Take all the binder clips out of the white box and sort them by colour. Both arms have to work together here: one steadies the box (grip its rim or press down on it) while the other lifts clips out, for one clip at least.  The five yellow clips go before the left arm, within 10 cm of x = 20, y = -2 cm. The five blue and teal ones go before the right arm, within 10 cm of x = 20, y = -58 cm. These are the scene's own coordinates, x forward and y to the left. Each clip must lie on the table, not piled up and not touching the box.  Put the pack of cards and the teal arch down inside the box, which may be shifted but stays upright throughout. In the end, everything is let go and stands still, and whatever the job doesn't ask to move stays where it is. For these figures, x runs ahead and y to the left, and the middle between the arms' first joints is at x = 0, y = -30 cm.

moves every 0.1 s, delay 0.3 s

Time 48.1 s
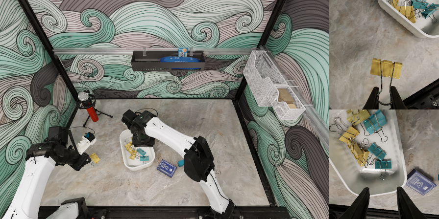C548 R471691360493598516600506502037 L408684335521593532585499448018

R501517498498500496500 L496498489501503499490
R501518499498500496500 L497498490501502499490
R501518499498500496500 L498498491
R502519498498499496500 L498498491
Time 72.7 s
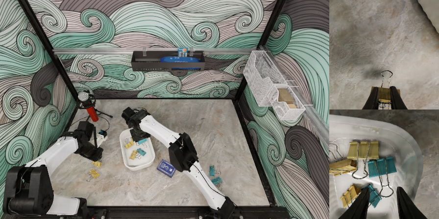C548 R465709380496598522592495539037 L412709352508598516592498462019

R502489499 L498515501
R501489500502501502500 L498508502503500502490
R501492500 L498504503503500502490
R502495500 L498503502503500502490
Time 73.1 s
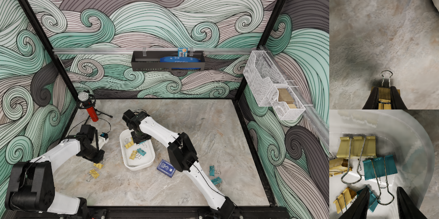C548 R466712380498598521592494539037 L412714352508598517592499462019

R501496500 L498502501503500502490
R501497500500501501500 L498502500503500502490
R501497500 L498501500503500502490
R502498500 L498499501502500502490
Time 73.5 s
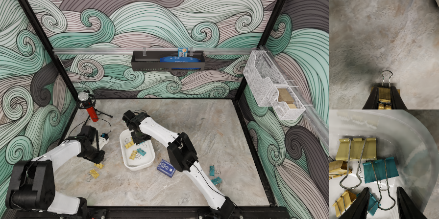C548 R465714380497598521592494538037 L412715353508598519592500462019

R501497500
R502497499
R502498499
R502498499
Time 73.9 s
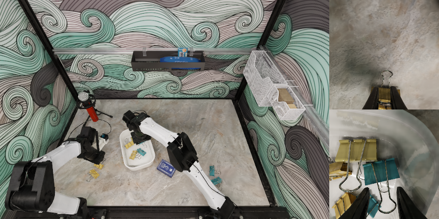C548 R465714381497598521592495538037 L411716353507598520592502462019

R502498499
R503498499
R503498499
R502498499
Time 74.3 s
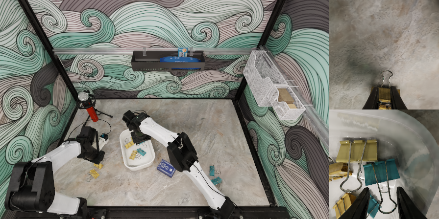C548 R465714381497598521592495538037 L411715353506598521592503462019

R501496500
R501495500
R501495500
R500495499
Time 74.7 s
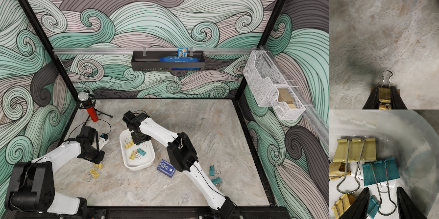C548 R465715380497598521592494538037 L411715353506598521592503462019

R500496499
R500495499
R500496499
R500497500
R500499500
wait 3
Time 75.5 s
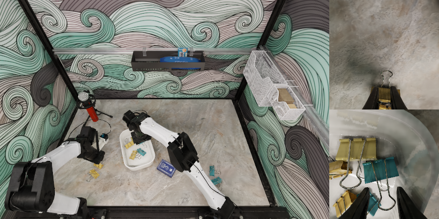C548 R465713380497598521592495538037 L411715353506598521592503462019

R500501500500500499463 L501500500500500500514
R500501500500500499463 L500500500500500500514
R500501500500500499482 L500500499500500500512
R500500501500500500482
R499500502500500500482
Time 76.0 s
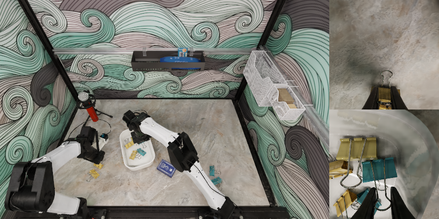C548 R465713380497598521592495538019 L411715353506598521592503462031

R499501502
R498493501502500501490 L500495499
R499489499503499502490 L500488499
R499472499505499505490 L501477499
